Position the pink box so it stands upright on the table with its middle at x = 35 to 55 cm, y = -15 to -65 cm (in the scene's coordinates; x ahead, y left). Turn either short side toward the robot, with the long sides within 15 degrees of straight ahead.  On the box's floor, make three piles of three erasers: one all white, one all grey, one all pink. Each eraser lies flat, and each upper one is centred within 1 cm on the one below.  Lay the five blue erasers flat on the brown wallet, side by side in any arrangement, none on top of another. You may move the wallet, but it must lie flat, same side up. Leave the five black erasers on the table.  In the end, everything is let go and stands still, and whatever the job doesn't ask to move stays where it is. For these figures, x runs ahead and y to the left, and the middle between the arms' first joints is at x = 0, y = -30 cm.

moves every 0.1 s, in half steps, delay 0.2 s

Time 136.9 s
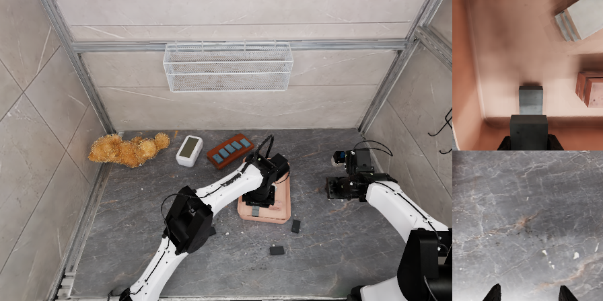C549 R593695372499587549600500501043 L526706365501599512599501486024

R537526438483508501500 L504526500
R533524440483506501500 L504524500
R523520448486504500500 L506520501
R511520460487500501500 L504514500
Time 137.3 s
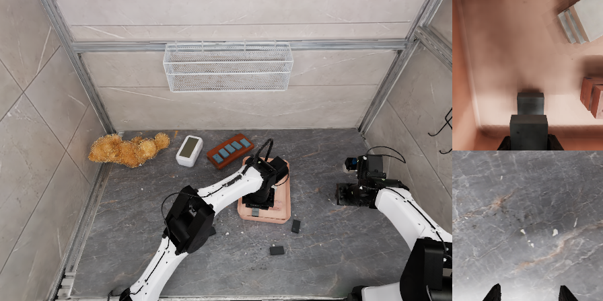C549 R600696365503589545600500494043 L526710365501599512599501486024

R507520462487500501500 L504514500
R506520464487500501500 L503516499
R506520464489500503500 L501516498
R509520463489500503500 L501516498
